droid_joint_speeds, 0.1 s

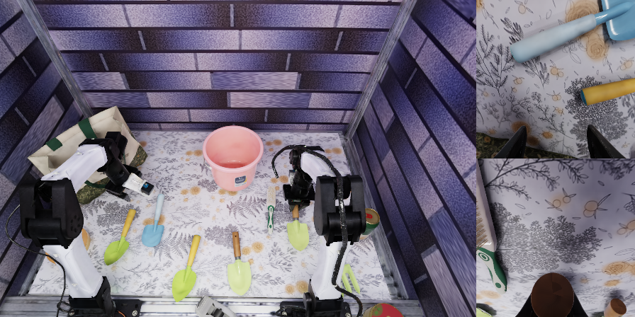R joints 4 112 82 -70 -2 2, 319 -279 49, -17 3 -98, 1 -100 -3, 22. L joints 1 108 86 -66 6 113, 360 297 85, 4 -9 -100, -93 37 -7, 60. Camera -142 -85 881, 64 1 -77, 1 -100 0

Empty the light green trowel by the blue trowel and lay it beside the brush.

[0.00, 0.05, -0.08, 0.08, 0.00, -0.01, 1.00, 0.00, 0.00, 0.00, 0.00, 0.00, 0.00, 0.36]
